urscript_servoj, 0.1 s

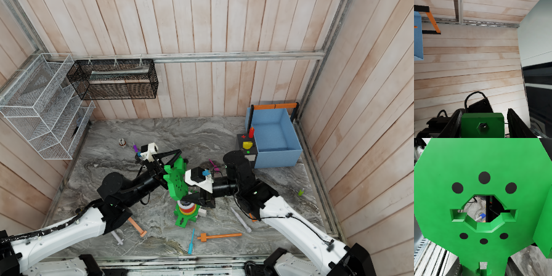R joints 35 64 48 -5 -53 -23, 187 -15 284, 1 97 -23, 100 1 8, 40. L joints -46 71 39 47 11 -96, 258 -11 358, 51 -82 25, -9 24 97, 51. Camera -115 -96 903, 63 1 -78, -2 -100 -3
servoj([0.6106, 1.1130, 0.8298, -0.0915, -0.9176, -0.4032]) # right
rq_move(146) # right
servoj([-0.7971, 1.2443, 0.6858, 0.8251, 0.1991, -1.6734]) # left
rq_move(115) # left

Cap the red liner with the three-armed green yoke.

servoj([0.6125, 1.1066, 0.8271, -0.0860, -0.9204, -0.4012]) # right
rq_move(255) # right
servoj([-0.7553, 1.0680, 0.5454, 0.7896, 0.2396, -1.6831]) # left
rq_move(113) # left
